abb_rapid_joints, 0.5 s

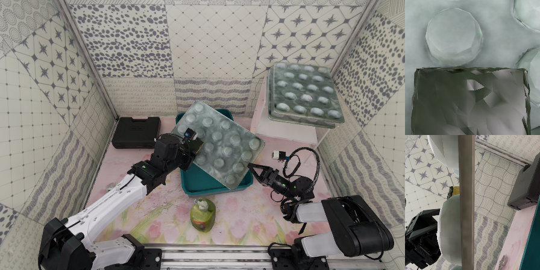R joints 9 83 11 84 -47 76, 280 -136 209, 55 82 14, 38 -10 -92, 4. L joints -33 70 56 -16 -5 10, 334 105 246, 75 -41 -51, -56 -81 -17, 51. Camera -119 55 884, 64 0 -77, 0 -100 0
T_ROB_R: MoveAbsJ [9.2,82.9,10.7,84.4,-47.4,76.5], vmax, fine, tool0;
T_ROB_R: g_MoveTo 3.7;
T_ROB_L: MoveAbsJ [-33.2,69.9,55.6,-16.2,-4.8,10.3], vmax, fine, tool0;
T_ROB_L: g_MoveTo 50.9;

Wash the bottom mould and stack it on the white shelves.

T_ROB_R: MoveAbsJ [9.2,82.8,10.8,85.9,-47.9,76.8], vmax, fine, tool0;
T_ROB_R: g_MoveTo 0.0;
T_ROB_L: MoveAbsJ [-50.1,71.7,53.5,-14.4,-20.4,0.6], vmax, fine, tool0;
T_ROB_L: g_MoveTo 46.6;
